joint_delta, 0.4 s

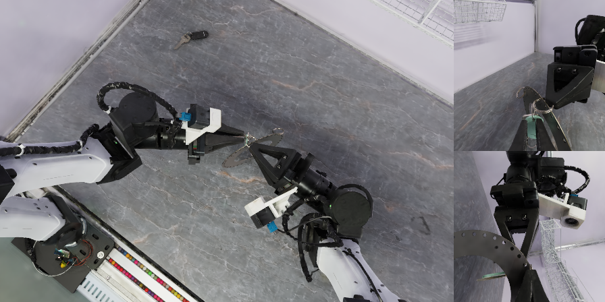R joints 30 123 59 78 -61 -70, 339 62 175, -2 99 11, 14 -11 98, 2. L joints -14 86 26 53 40 8, 341 109 165, 58 -80 -11, -81 -58 -4, 8. Camera 169 7 769, 22 16 -96, 58 -81 0

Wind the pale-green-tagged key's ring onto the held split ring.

R500500500500500500498 L497502507498500500499
